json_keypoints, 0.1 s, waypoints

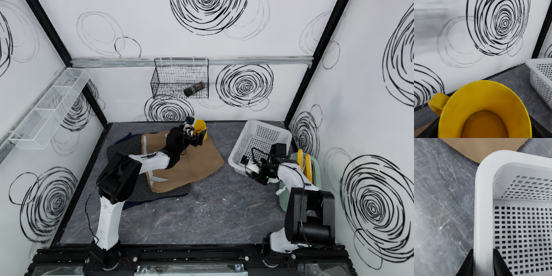R 328 -276 92, 40 41 -82, 88 -43 21, 19. L 537 -22 176, 85 -51 -15, -52 -85 -1, 79. Camera -124 -61 881, 65 -1 -76, -2 -100 0
{"right": {"points": [280.7, -324.8, 190.3, 311.2, -267.2, 87.6, 345.6, -284.1, 95.8]}, "left": {"points": [435.4, 39.7, 194.6, 511.2, -63.8, 175.4, 562.5, 20.6, 176.6]}}

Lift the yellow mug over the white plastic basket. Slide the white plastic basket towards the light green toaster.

{"right": {"points": [226.6, -316.1, 193.2, 258.7, -255.3, 94.3, 277.2, -261.9, 98.3]}, "left": {"points": [397.0, -10.1, 229.3, 467.7, -106.9, 200.3, 504.8, -63.1, 201.4]}}
